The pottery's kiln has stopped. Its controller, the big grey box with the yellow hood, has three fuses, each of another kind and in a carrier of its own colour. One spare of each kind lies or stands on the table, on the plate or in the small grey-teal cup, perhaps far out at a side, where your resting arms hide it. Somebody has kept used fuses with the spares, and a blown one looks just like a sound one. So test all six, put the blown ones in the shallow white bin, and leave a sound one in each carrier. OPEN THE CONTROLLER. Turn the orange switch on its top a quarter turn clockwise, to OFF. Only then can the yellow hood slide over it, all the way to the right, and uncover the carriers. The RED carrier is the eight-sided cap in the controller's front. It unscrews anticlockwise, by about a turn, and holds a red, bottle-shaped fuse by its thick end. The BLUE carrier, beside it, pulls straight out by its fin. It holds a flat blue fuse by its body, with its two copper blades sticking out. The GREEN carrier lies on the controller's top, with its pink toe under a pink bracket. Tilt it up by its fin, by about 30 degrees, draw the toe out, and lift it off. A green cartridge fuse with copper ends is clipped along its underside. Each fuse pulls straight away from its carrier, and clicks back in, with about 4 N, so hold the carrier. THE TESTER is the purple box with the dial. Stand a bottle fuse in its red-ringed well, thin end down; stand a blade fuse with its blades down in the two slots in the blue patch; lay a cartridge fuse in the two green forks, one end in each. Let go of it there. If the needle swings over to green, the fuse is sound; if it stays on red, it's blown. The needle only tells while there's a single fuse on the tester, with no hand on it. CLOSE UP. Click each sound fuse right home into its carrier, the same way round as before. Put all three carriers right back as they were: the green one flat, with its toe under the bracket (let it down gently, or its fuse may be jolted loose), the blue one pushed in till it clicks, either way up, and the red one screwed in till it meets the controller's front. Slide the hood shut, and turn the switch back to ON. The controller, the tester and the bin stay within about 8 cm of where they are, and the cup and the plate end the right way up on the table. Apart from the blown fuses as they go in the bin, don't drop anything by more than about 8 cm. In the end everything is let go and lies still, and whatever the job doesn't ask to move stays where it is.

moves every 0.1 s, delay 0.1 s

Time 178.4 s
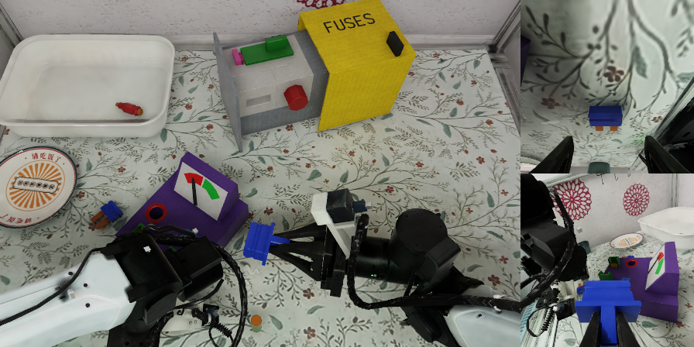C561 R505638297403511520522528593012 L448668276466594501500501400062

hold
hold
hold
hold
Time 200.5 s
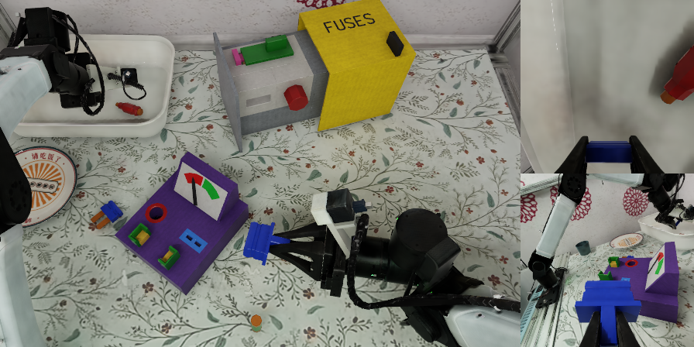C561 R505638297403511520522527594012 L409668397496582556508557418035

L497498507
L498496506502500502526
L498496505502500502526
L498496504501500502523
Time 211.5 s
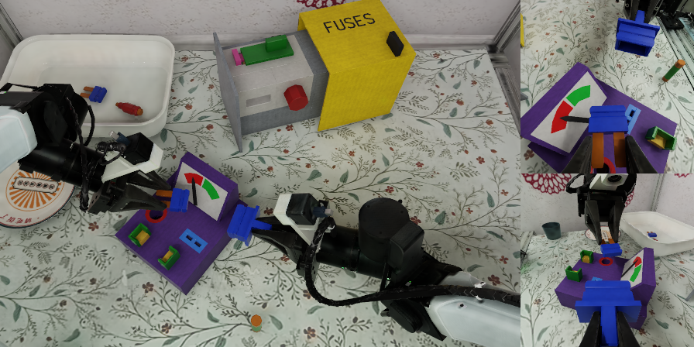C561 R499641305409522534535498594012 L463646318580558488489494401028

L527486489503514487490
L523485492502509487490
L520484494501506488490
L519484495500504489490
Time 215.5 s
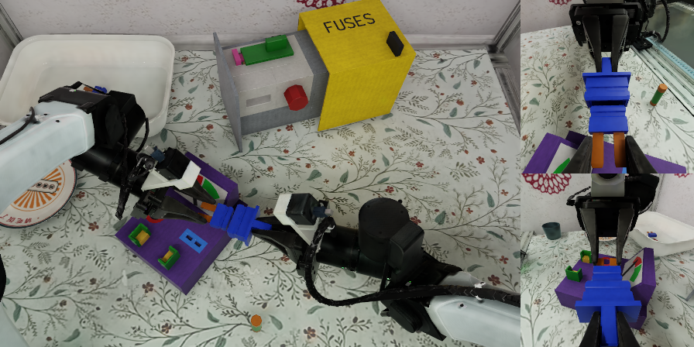C561 R499641305409522534535498594012 L479644312584545470466501406028

hold
L504500499
L509500497
L508500498
L505500499
hold
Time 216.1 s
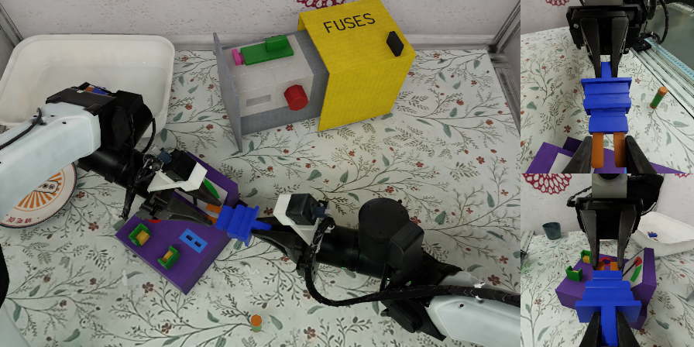C561 R499641305409522534535498594012 L482644311584545468464501407028

hold
L502500499
L505500498
L508499497
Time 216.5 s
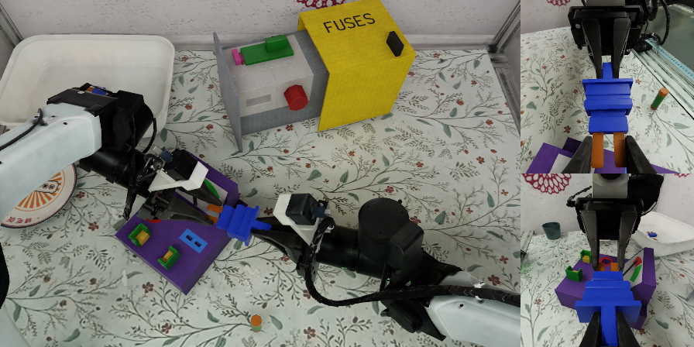C561 R499641305409522534535498594012 L482644311584544469465500406028

L509498496
L506498497
L505498498
L506498497
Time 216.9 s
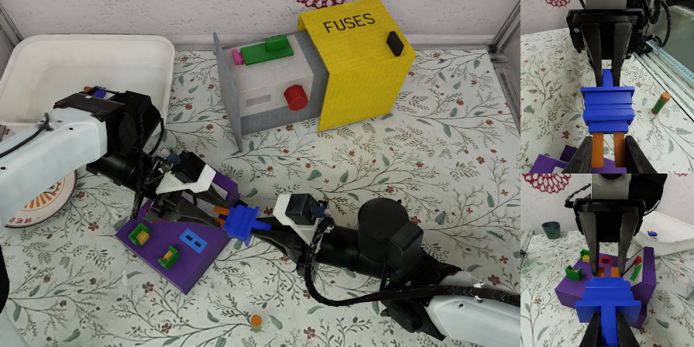C561 R499641305409523534535498594012 L484644310584544469465500406028

R499496500 L509496495502500498490
R498494500502499501490 L511493494502501497490
R498494500 L508493495501501497490
R498494500 L505494496
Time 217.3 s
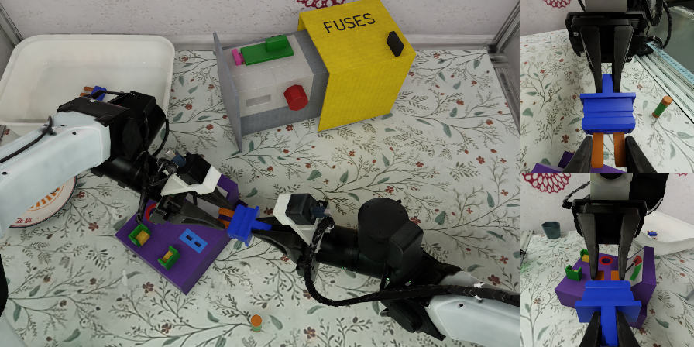C561 R499641305409523534535498594012 L486644310584544469465500406028

R498494500 L504494496502501497490
R498494500 L504494496502501497490
R498494500 L505494496502501497490
R498494500 L504494496502501497490
R498494500 L504494496502501497490
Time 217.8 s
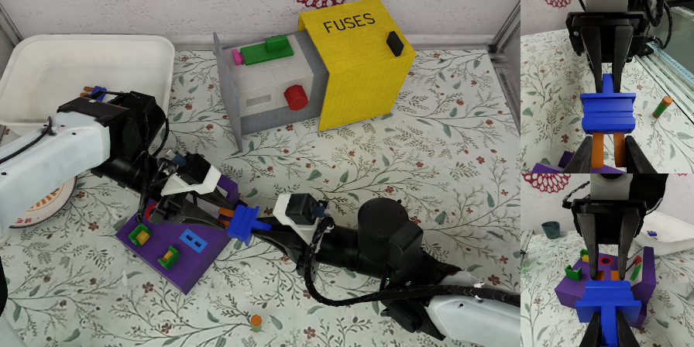C561 R499641305409523534535498594012 L486644310584544469465500406028

R498494500 L504494497
R498494500 L504494497
R498494500 L504494497
R498495500 L504495497
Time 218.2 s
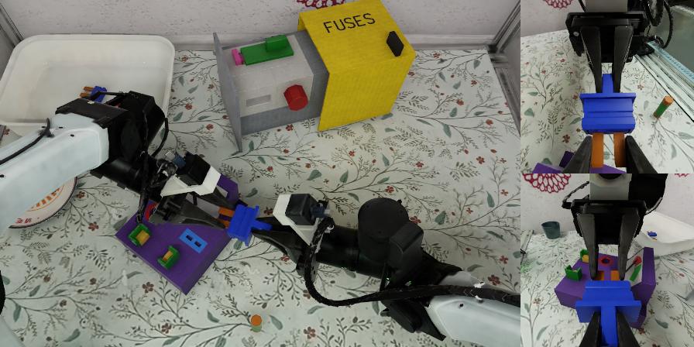C561 R499641305409523534535498594012 L486644310585544470466501406028

R498495500 L504495497
R498494500 L504495497
R498495500 L504495497
R498495500 L504495497
R498495500 L504495497
R498495500 L504495497
R498495500 L504495497
R498495500 L504495497
R500498501 L501498499500500499521
R502500502500501500490 L498500501500500501521
R501500502 L498500501501500501519
R502501501 L494503504501499503500
R502501501 L487501505501499503500
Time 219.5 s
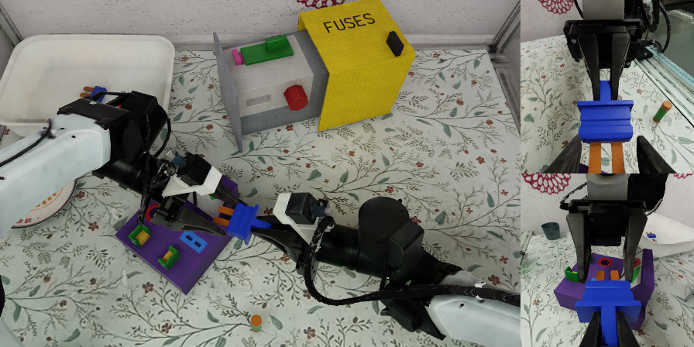C561 R499640305409522535535497594012 L488643309585541469465502406048

R502501501 L481498506500499504500
R502502501 L473493510500499504500
R502502501 L465491514500498504500
R502502501 L464495515499498505500
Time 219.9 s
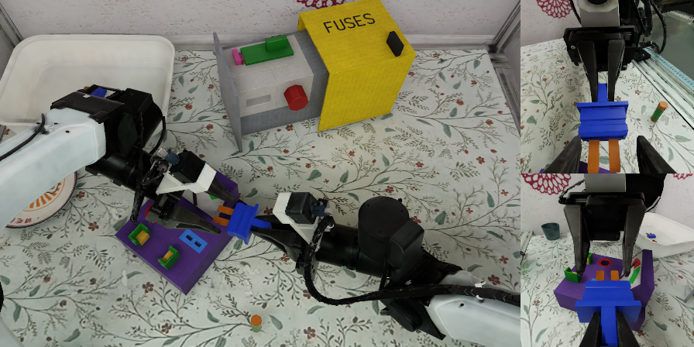C561 R499640305409522535535497594012 L485639310586541469464504407048

R502502500 L467501511497499506500
R506502501498504498490 L476507505496500506500
R510501502497508496490 L482510502496501507500
R517501506496514493490 L485513501497501507500
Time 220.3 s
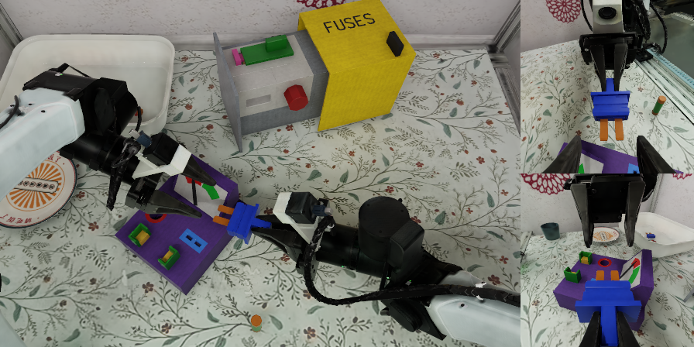C561 R500640306409522536536497593012 L479635313587540471466506406048

R523503510495519490490 L486513503497500507500
R525506515493523489490 L486514504497500507500
R525508519492525489490 L487514504497500507500
R524507524492527490490 L488513504498500507500
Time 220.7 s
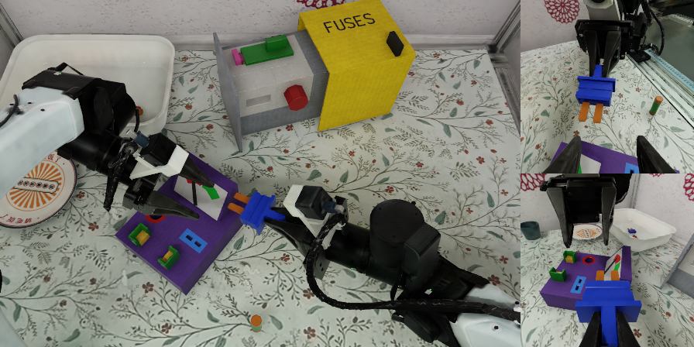C561 R505636308417527550550495586012 L478635313587540470466504406048

R524506526493528492490 L491510501499500506500
R522507529494529495490 L495506500500501504500
R521507532496529497490 L497503500
R518506539498529502490
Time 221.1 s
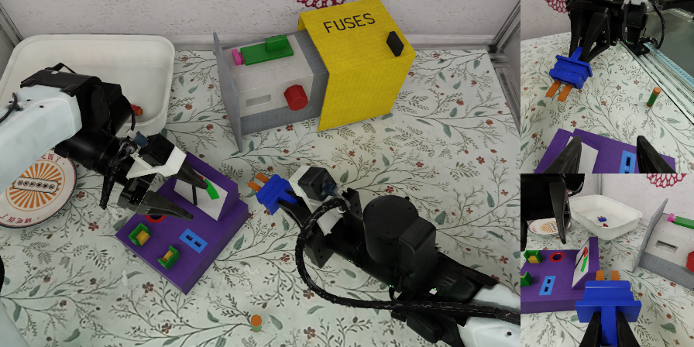C561 R511636315434534567569494572012 L476638313585543469465502406048

R515506545501529505490
R510505548505527509490
R505500551509526513490
R503491540510520513490
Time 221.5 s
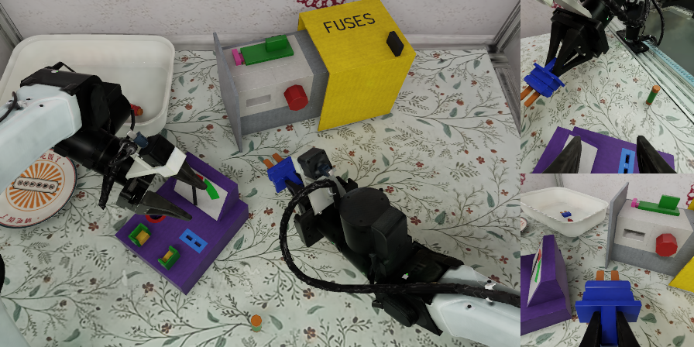C561 R514643326452536580585494553012 L476638313584544469465501406048

R499491538511517513490
R496492538512516513490
R494499539510515512490
R493509538508513509490
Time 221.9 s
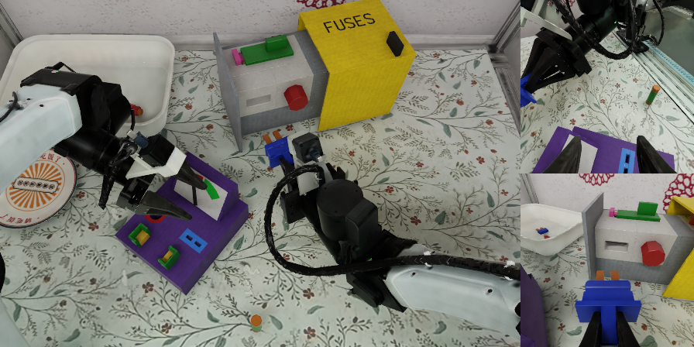C561 R512646337463526589592497539012 L476638313584544469465501406048

R492510536507512507490
R494506530506510506490
R497504527505508505490
R499503525503506504490
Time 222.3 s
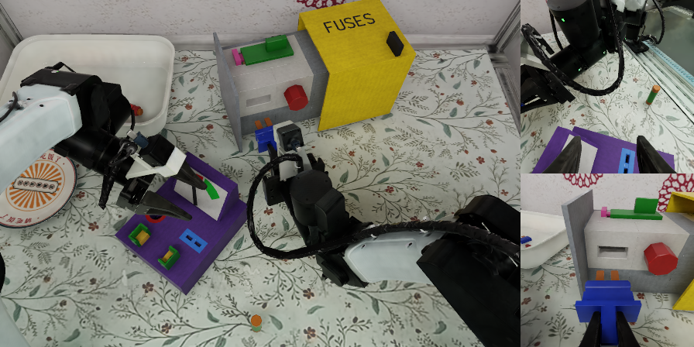C561 R507651347469521593595498532012 L476638313584544469465501406048

R500502524502505503490
R501503521501504502490
R503504512500503501490
R504506507
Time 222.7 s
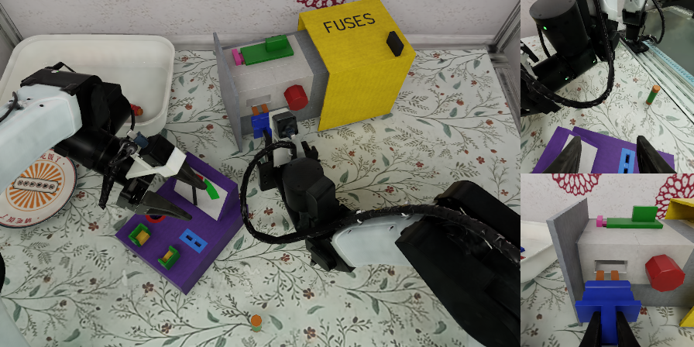C561 R506650354471517594596499529012 L476638313584544469465501406048

R504507503
R504507503
R504509505
R503509507
R501508511
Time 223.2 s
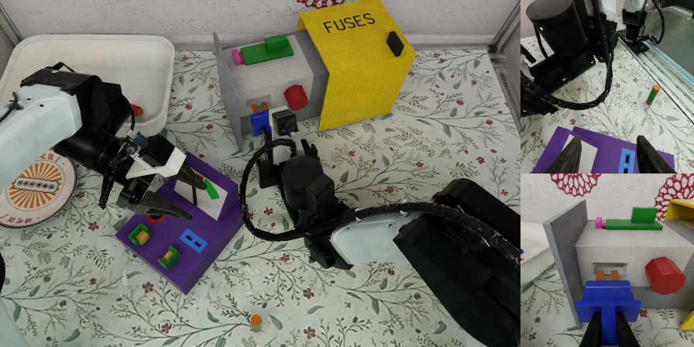C561 R506650355472517594596499529012 L476638313584544469465501406048

R500506513
R500505510
R500506509
R500507508
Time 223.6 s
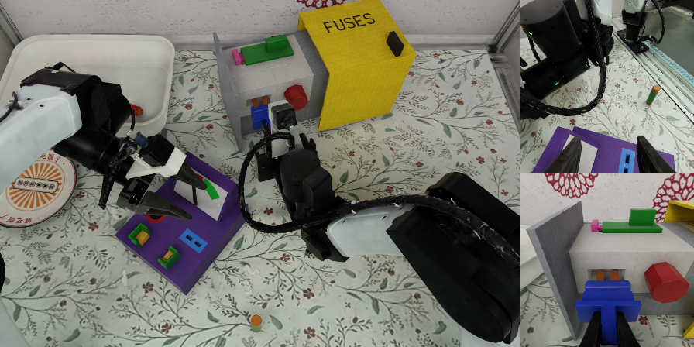C561 R506650358473516595596500527012 L476638313584544469465501406048

R499507509
R500509507
R500510507497500499490
R500509508
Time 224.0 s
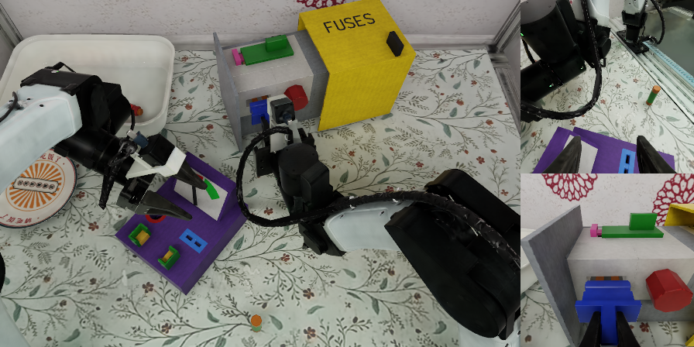C561 R505649360473515595596501527012 L476638313584544469465501406048

R500509507
R501509505497501499490
R501510502
R501510501
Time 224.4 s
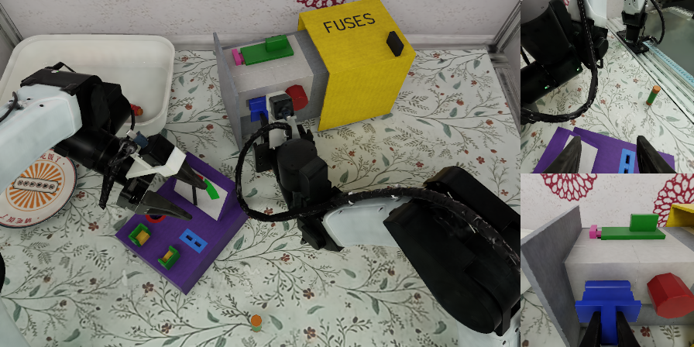C561 R505649362473515595596501527012 L476638313584544469465501406048

R501510501
R501510501
R501508501
R501505500
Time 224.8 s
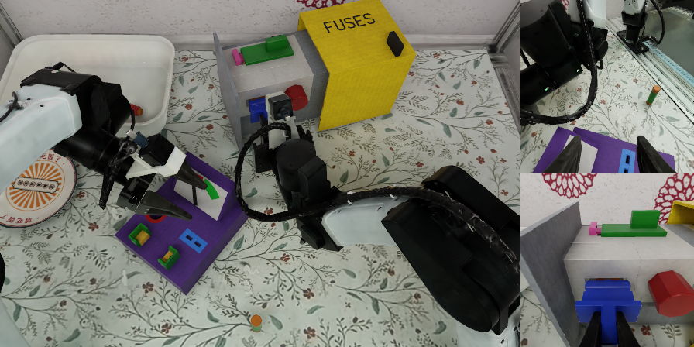C561 R505651362473517595596500527012 L476638313584544469465501406048

hold
hold
hold
hold
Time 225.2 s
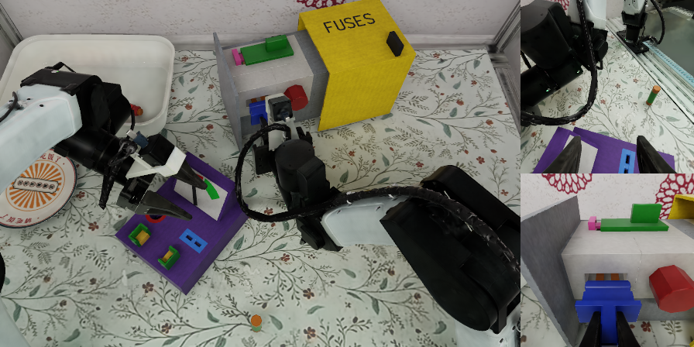C561 R505652362473518595596501527012 L476638313584544469465501406048

R498500499
R495500498501500499490
R496500501
R497500504
R499500507
R498501506
R499502504
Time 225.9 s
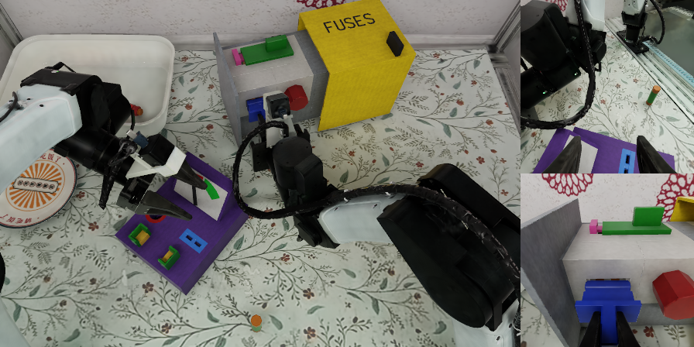C561 R503651363473517595596501527012 L476638313584544469465501406048

R500503501
R501502500
hold
hold
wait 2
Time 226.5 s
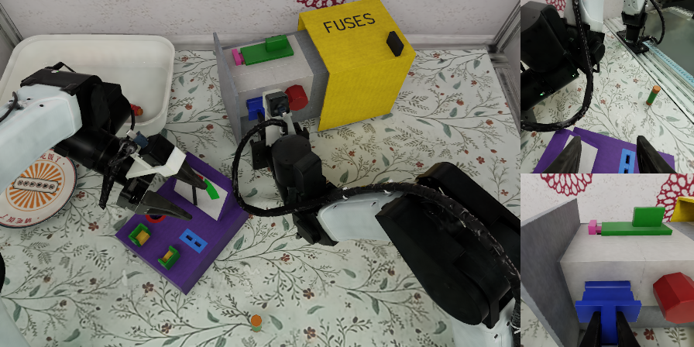C561 R503651364474517595596501527012 L476638313584544469465501406048

hold
R499501501
R499501503
R498501506
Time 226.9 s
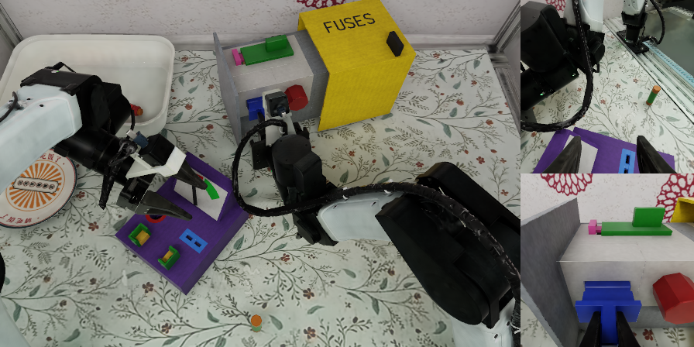C561 R504651364474517595596500527012 L476638313584544469465501406048

R497501509
R497501512
R496501512
R497501510
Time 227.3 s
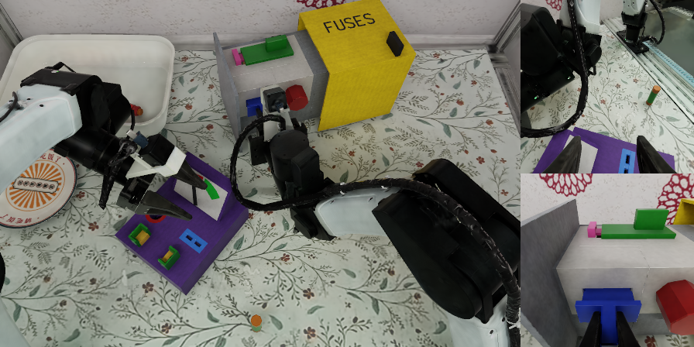C561 R503651367474517595596500527012 L476638313584544469465501406048

R497501508
R497501508
R498501507
R499498507500501501490
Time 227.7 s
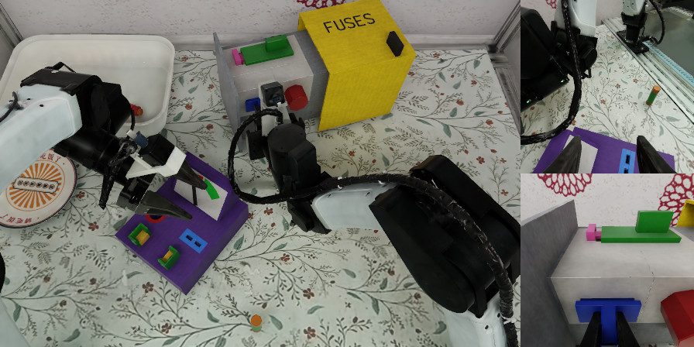C561 R502651370474517595596500526012 L476638313584544469465501406048

R501495507501501502490
R501495506
R501495506
R501495506
R501495505
R501495505
R501495506
R501495506
R501495505
R501495505
R501495505
R501495505
R500495505
R501495505
R501495505
R501495505
R499497502501500501523
R498499500501500501523
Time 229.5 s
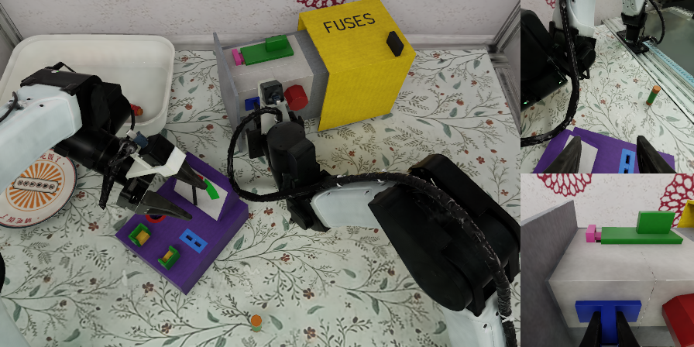C561 R502651370474517595596500526013 L476638313584544469465501406048

R498499499501500501518
R498503497
R499502491
R501501486
R503500478
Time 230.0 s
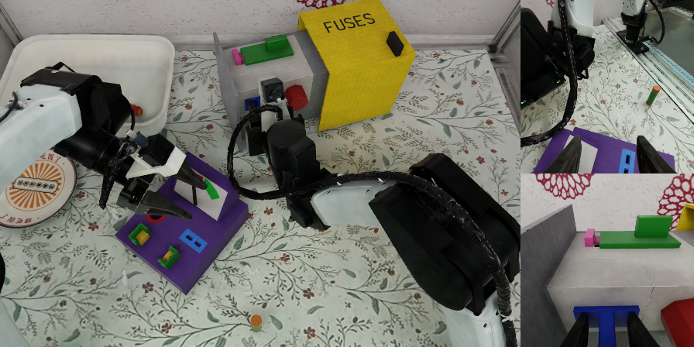C561 R502650371474516595597500526033 L476638313584544469465501406048

R506498471
R506490471
R502480473503500503500
R507476481500501502527
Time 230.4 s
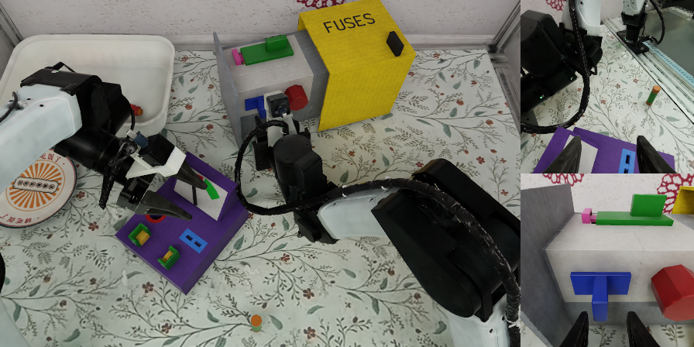C561 R505654365474519595596498526033 L476638313584544469465501406048

R515480486495503499527
R523485488488504496514
R527491487483505493500
R528493491478505491500
